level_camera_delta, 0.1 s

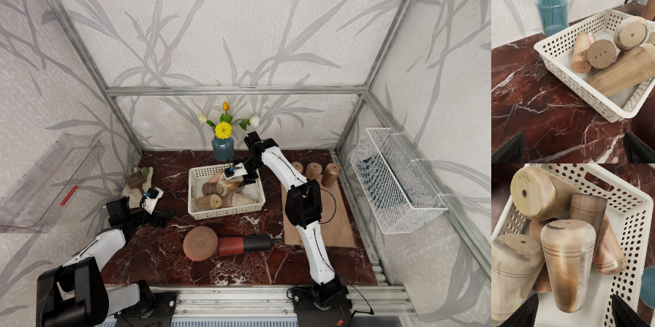R -45 732 532, -58 81 0, -42 -29 86, 73. L -333 751 409, 53 48 70, 80 -1 -60, 95. Camera 878, -1 76 65, 100 1 0

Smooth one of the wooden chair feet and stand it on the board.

R500514495497500497499 L500500500
